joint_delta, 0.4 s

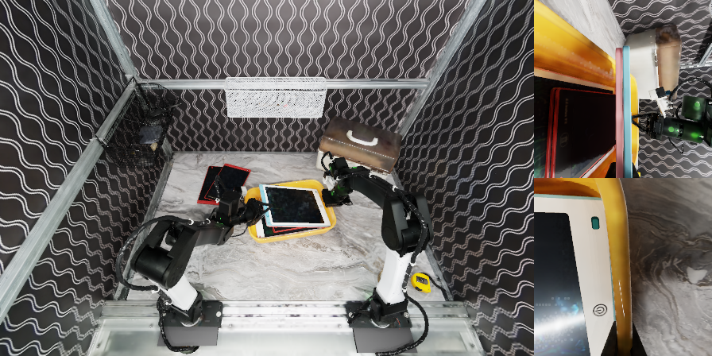R joints 13 114 84 -51 -6 5, 396 -197 57, 14 13 -98, 16 -98 -11, 8. L joints -24 95 35 37 33 -70, 344 55 119, 48 -81 -34, 7 -35 93, 10. Camera -119 58 882, 62 0 -78, 1 -100 0

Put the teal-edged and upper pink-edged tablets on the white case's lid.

R504503490530457517492 L503499504499472499490
